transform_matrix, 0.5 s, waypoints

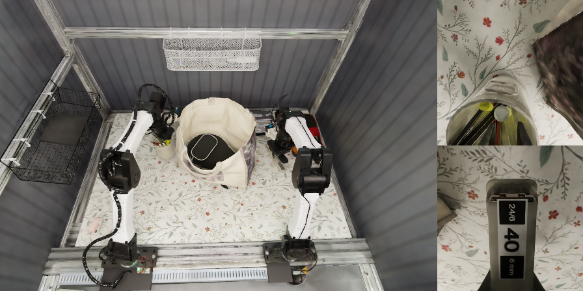R 391 -306 95, -2 0 -100, 32 -95 -1, 23. L 480 189 131, 22 -13 -97, -68 -73 -6, 19. Camera -161 -16 970, 57 -3 -82, -3 -100 1
right matrix: 0.947 0.320 -0.022 0.391 0.320 -0.947 0.001 -0.306 -0.021 -0.008 -1.000 0.095; gripper: 0.023
left matrix: 0.701 -0.678 0.220 0.480 -0.668 -0.733 -0.131 0.189 0.250 -0.055 -0.967 0.131; gripper: 0.019

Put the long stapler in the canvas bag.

right matrix: 0.856 0.486 0.177 0.406 0.494 -0.869 -0.006 -0.302 0.151 0.092 -0.984 0.174; gripper: 0.000
left matrix: 0.704 -0.674 0.223 0.483 -0.664 -0.737 -0.128 0.191 0.250 -0.057 -0.966 0.132; gripper: 0.017
